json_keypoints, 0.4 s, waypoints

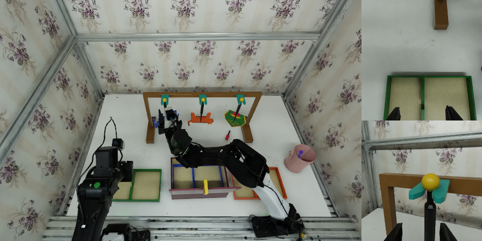R 458 109 229, 96 22 20, 22 -97 -2, 39. L 239 282 179, 63 -6 -78, -10 -99 0, 46. Camera -109 95 891, 61 -6 -79, -10 -99 0
{"right": {"points": [343.7, 83.7, 205.4, 451.7, 138.4, 230.1, 465.1, 80.5, 228.6]}, "left": {"points": [163.9, 289.3, 272.7, 235.7, 248.7, 179.4, 242.3, 314.4, 179.3]}}

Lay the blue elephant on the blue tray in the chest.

{"right": {"points": [356.9, 81.1, 214.2, 465.5, 135.2, 237.5, 478.2, 78.0, 237.1]}, "left": {"points": [163.9, 289.1, 272.7, 235.7, 248.6, 179.4, 242.3, 314.5, 179.4]}}
